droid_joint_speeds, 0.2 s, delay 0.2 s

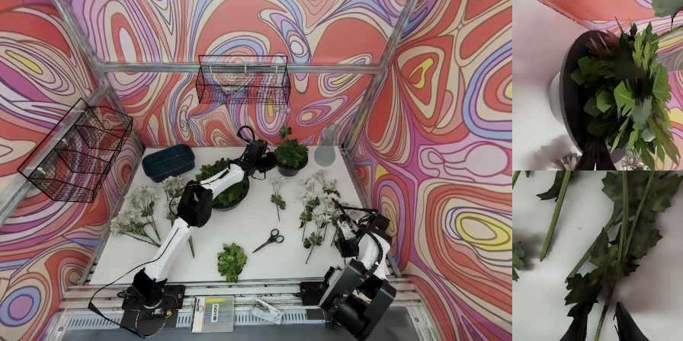R joints -42 58 28 -49 -11 -48, 145 -390 30, 26 4 -96, 11 -99 -1, 23. L joints -38 152 134 -12 15 -53, 539 -159 101, 51 -71 -48, -14 -63 77, 3. Camera -145 -34 857, 64 -2 -77, -2 -100 1

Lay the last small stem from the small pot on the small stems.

[0.22, 0.03, 0.21, 0.00, -0.15, 0.21, 0.76, 0.00, 0.00, 0.00, 0.00, 0.00, 0.00, 0.96]
